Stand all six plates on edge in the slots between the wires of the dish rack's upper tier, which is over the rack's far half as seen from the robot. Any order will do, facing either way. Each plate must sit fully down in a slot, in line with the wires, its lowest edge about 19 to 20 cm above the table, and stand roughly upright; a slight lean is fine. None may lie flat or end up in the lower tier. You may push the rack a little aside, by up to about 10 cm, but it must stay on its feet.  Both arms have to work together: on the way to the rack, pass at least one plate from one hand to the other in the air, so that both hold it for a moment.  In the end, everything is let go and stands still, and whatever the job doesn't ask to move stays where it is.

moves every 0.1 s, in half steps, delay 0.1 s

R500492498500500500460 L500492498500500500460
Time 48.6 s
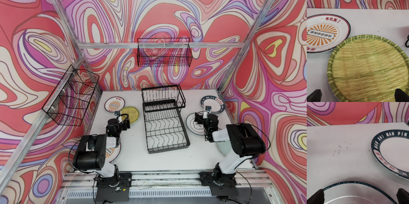C551 R592699385504537593600500496088 L442701372503545589600497499088

R499486496500500500460 L499486496500500500460
R500470490500500500466 L500470488500500500466
R502450484504500499486 L500450484504500499486
R502448471500504500493 L503452481504508516493
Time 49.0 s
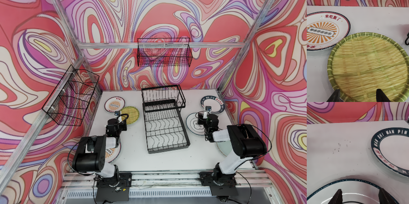C551 R592698384504538592600500496039 L443700371503546589600496499039

R502462461492508499500 L505468479501518532500
R508490446479514497500 L507496477496530555500
R509508436471520494500 L506508475495538572500
R513524425467524493500 L509516476497548585500
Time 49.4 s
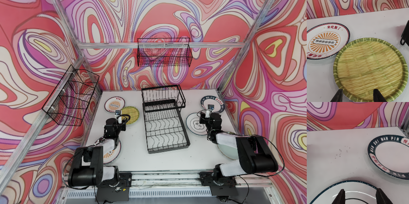C551 R593689379507539592600499493036 L443695369503545589599511491035

R518534416464528489500 L513518478498554593500
R525544409461532486500 L513522482501560599500
R530548402461534482500 L516522485501564601500
R535550398460534474500 L516524487503566601500
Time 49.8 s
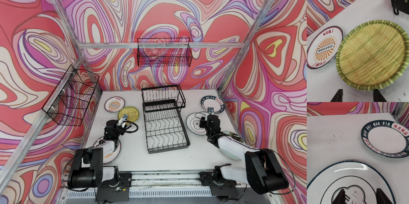C551 R592691369517550585598493484036 L444699365504549587581550468035

R540550391459532470500 L517526491505566598500
R544550388458528464500 L519530491504566596500
R547548384459526458500 L518524495508566592500
R549546383456520452500 L518512501510560579500
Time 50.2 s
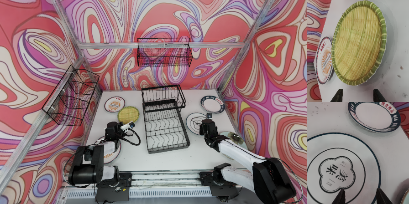C551 R594697355532561572595477477036 L445705362506554584537576447035

R551544381455516446500 L517506504510552569500
R555536382455510440500 L513498504511536547500
R559532382452504436500 L513496504508524527500
R562524386449498433500 L509494503506514513500
